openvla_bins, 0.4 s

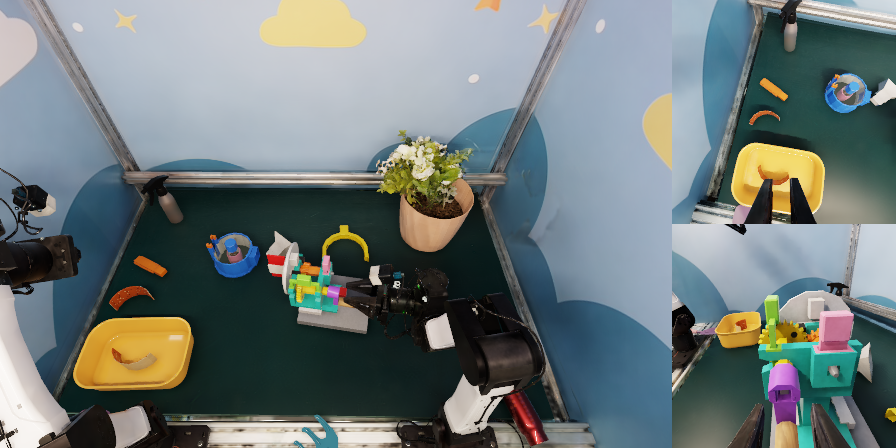R 35 161 830, -98 -13 13, 18 -74 65, 36. L -471 57 633, -13 0 99, 98 -15 13, 14. Camera 898, 0 -63 -77

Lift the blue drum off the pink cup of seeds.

137 129 127 128 128 127 90 128 128 128 128 128 128 37
